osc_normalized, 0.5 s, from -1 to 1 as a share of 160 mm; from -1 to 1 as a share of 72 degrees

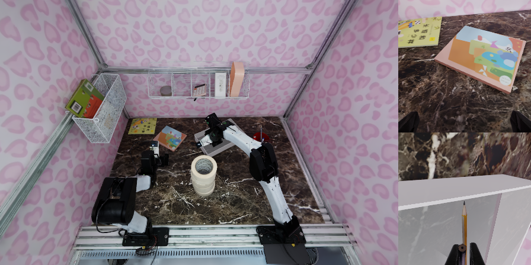R 493 -7 57, 37 21 -91, 78 46 42, 10. L 398 292 74, 89 -1 -46, -4 -100 -6, 92. Camera -106 63 879, 63 0 -78, -1 -100 -1

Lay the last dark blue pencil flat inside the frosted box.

[0.002, -0.001, -0.001, 0.000, -0.001, 0.002, 0.54, 0.000, 0.000, 0.000, 0.000, 0.000, 0.000, -1.00]
